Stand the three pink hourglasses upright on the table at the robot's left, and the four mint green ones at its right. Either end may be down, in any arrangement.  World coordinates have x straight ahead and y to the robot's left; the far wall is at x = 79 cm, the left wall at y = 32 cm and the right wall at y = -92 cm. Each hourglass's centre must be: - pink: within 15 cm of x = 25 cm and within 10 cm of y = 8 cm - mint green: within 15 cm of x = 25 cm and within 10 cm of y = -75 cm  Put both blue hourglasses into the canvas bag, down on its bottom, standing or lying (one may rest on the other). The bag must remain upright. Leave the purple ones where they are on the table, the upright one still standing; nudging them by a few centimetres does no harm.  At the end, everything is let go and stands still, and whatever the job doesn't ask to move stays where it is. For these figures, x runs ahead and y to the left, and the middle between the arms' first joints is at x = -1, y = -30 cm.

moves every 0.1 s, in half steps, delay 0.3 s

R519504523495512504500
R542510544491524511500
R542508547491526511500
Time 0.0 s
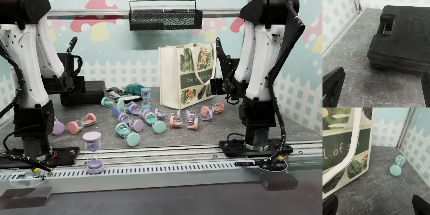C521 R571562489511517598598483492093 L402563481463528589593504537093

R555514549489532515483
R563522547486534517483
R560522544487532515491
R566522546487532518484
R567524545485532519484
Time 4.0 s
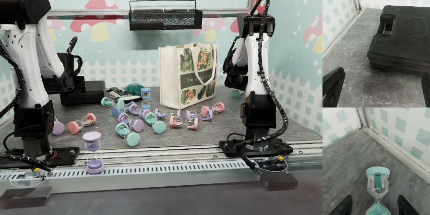C521 R602580535540554574584512447057 L402563481463528589593504537093

R507498516508500498500
R506500513508500498500
R508504514505500498500
R508506514505500498500
R509502512505500498500
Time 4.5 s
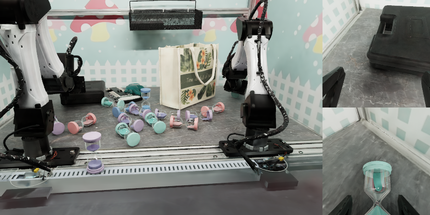C521 R602583536540554574584512447057 L402563481463528589593504537093

R509498508505500498500
R508492507505502498500
R508490507505502498500
R506490506505502498500
R507492504
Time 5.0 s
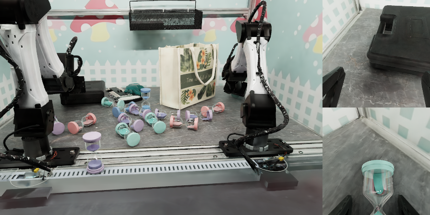C521 R602586537539554575584512447057 L402563481463528589593504537093

R506496501
R507498499
R505498498
hold
hold
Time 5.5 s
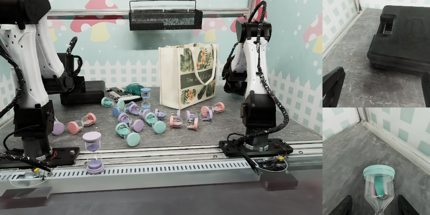C521 R603584538540552576584513447057 L402563481463528589593504537093

hold
hold
hold
hold
hold
hold
R499504497
R498504499
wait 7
R498502499500498500460
R498502499500498500460
R498500499500498500461
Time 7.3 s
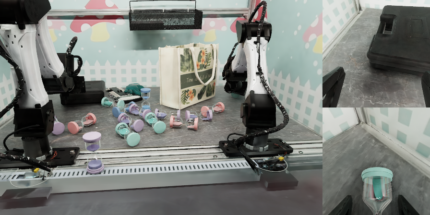C521 R603584538540551576583513446057 L402563481463528589593504537093

R498500499500498500463
R498502499500498500463
R498502499500498500463
R498480499
R498460499
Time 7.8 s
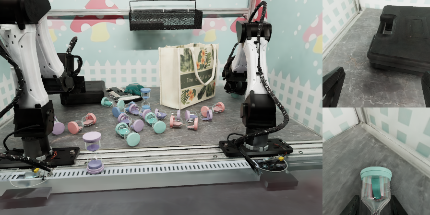C521 R603584538540551576583513446038 L402563481463528589593504537093

R499432497
R499402497496500502490
R502394501
R503388499502502508490 L530498508497508498500
R504394493503506515490 L559494517496518495500
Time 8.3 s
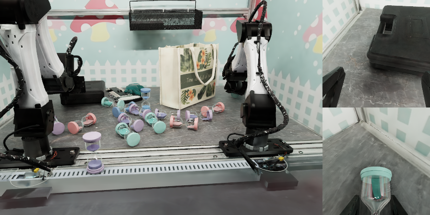C521 R603584536540555573583512446038 L402563481463528589593504537093

R503404483498508524490 L582490526494524494500
R502416488500508521490 L566480526498520495500
R500426484499510522490 L566476526498520495500
R496436479498510524490 L572478523495522493500
R492440473495512529490 L589476525493526492500
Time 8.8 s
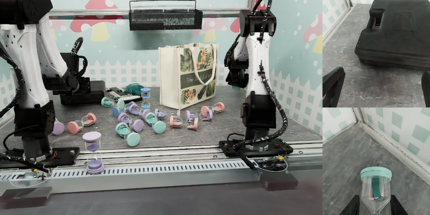C521 R604575534537563568581514443038 L411564483472532590596504528093

R496436482501510523490 L571478522498522492500
R496430482501512523490 L570480519495520493490
R494432478501514523490 L575484517493522492490
R492434473498514529490 L591478522493526492495
R493434480502512522490 L573478516495522493500
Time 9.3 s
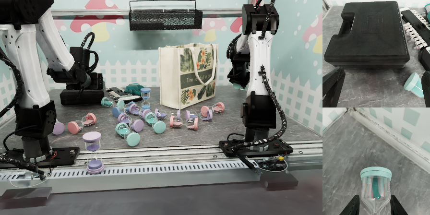C521 R603575528532573560575519436038 L423563486485536592599502516089

R494434478501512523490 L571486513492520493493
R491438476498514524490 L576492511490522494493
R489438471496514528490 L595486515489526491500
R493436480500512521490 L575490513491522492500
R492438474499512522490 L573494509490522494493
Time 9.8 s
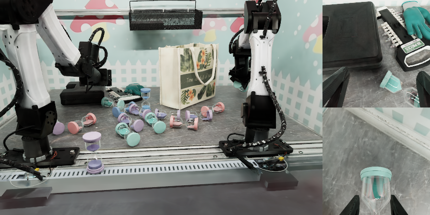C521 R601575522525582551566524429038 L438559489499540592600499502077

R490440473498514524490 L576498504487522495493
R488440468496516528490 L594494505487528495500
R491438476500512521490 L578492505490522494500
R488440472497512521490 L574492499489522496492
R485442471496514523490 L579494494486524497492
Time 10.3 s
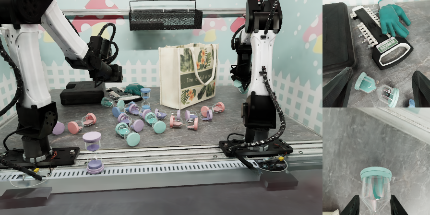C521 R600574517517589542557526422038 L453557491514544589599495487070

R484440468494516527490 L594490492486528497500
R489442475497512521490 L576492492489522496500
R487446470494512522490 L573496484489524496493
R485450466493514524490 L575498478486524497493
R482452462490516526490 L591494473486528497500
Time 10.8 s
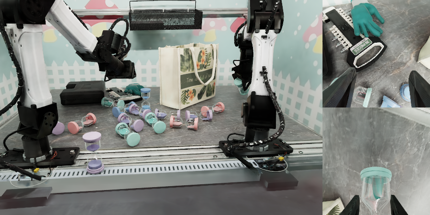C521 R598573512509593534548526416038 L467554491526548584596492474063

R485454471493512521490 L575490478488524498500
R483456470492512523490 L570492471488524498500
R481460464488514525490 L569498463487524499500
R480464459486516529490 L581496454486528501500
R483466465489512524490 L569496463488522500500
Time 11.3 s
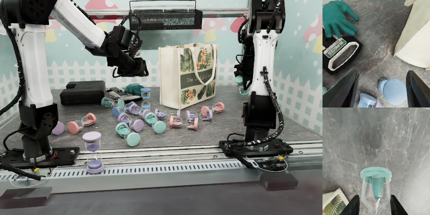C521 R597571507499596527538525411038 L481552487539552576591488461056

R480474463486512524490 L565500459488522500500
R476474461485512526490 L561506454487522502500
R474474460483514530490 L573508445486524504500
R479476468486512524490 L562504455490520501500
R479480465482512527490 L561506454490520501500
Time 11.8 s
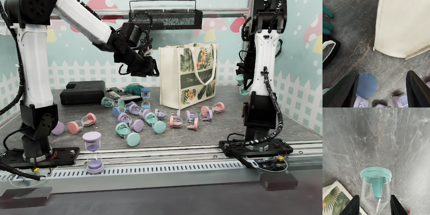C521 R595569501488597520527522406038 L493552479549557565585486448056

R476484461481514529490 L559512453489520503500
R474484457478516531490 L570516446486522504500
R478484462481512526490 L558510455489518503500
R475484463480512528490 L560514456489518503500
R473484462481512529490 L560518458489518503500
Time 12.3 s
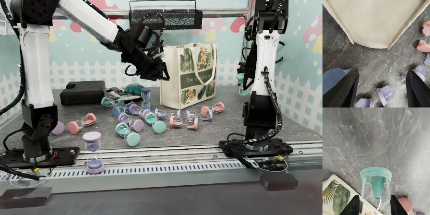C521 R593568496476596513517518403038 L505554469556562555577485438056

R472484456478516531490 L574524455488520505500
R475482463481512526490 L559518460491516504500
R473496462480512528490 L563522467491516504500
R472510461478512531490 L566524473489516503500
R469520457476514535490 L581530475488518505500
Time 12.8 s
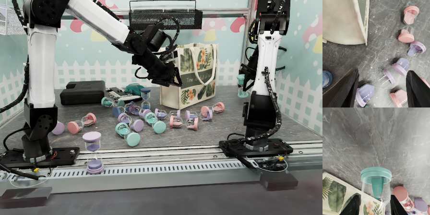C521 R591569492465593507509511401038 L517559460560567544570483430056

R474516457477512528490 L564526477489516503500
R474518465481510521490 L561530486486516504500
R477516475489506515490 L557530500486514504500
R480518482491504511490 L565530507487514502500
R484516488494504510490 L551534504488512505500
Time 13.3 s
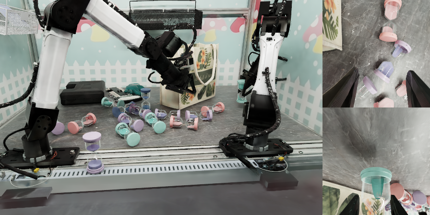C521 R589574488455589502503503400038 L528564456562570535564481425056

R486510492495504509490 L537532503488512505500
R487506490495504509490 L529524505489510503500
R486502488492504509490 L526518508490510501500
R486500488492502509490 L519516506493510501500
R486498488492502509490 L518516505493508501500
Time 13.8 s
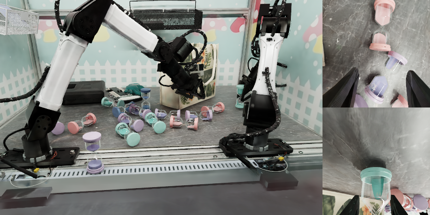C521 R588579487454589501502502400038 L538569459562573528561477424056

R485498487492502509490 L514516508495508502500
R486498485492502509490 L515516511495508502500
R486502485492502509490 L515516511495508502500
R487502483491502508490 L512514507495506502500
R488502484492502507490 L508512502496506502500
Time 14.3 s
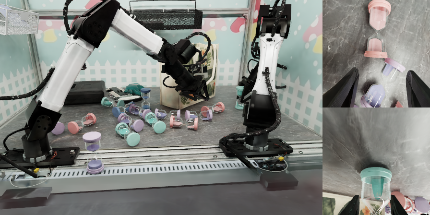C521 R588581487453588502501503400038 L542571460564574523558474423056

R488502484492502507490 L504508500496506502500
R488502484492502507490 L503506499
R491502483490502506490 L504506500
R491502483490502506490 L503508499
R491502483491502504490 L502508501
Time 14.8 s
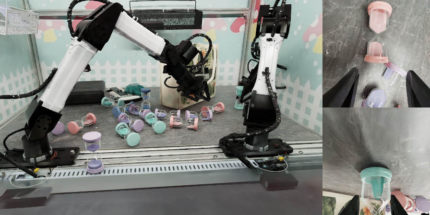C521 R588581487452588502501503400038 L543572461564574521557473423056

R491502483491500504490 L500506500
R493500484491500504490
R496500486492500502490
R499500490
R500500496
